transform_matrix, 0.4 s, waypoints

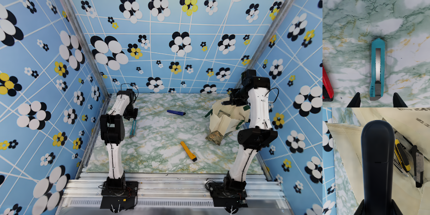R 433 -369 273, 36 -4 -93, -92 -17 -35, 27. L 424 288 88, -1 0 -100, -1 -100 0, 39. Camera -120 71 885, 64 0 -77, 1 -100 0
right matrix: 0.142 -0.922 0.360 0.433 -0.986 -0.165 -0.036 -0.369 0.092 -0.350 -0.932 0.273; gripper: 0.027
left matrix: 1.000 -0.007 -0.008 0.424 -0.007 -1.000 0.001 0.288 -0.008 -0.001 -1.000 0.088; gripper: 0.039

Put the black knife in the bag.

right matrix: 0.338 -0.918 0.209 0.428 -0.941 -0.323 0.103 -0.360 -0.027 -0.231 -0.972 0.162; gripper: 0.014
left matrix: 1.000 -0.007 -0.008 0.424 -0.007 -1.000 0.001 0.288 -0.008 -0.001 -1.000 0.089; gripper: 0.040
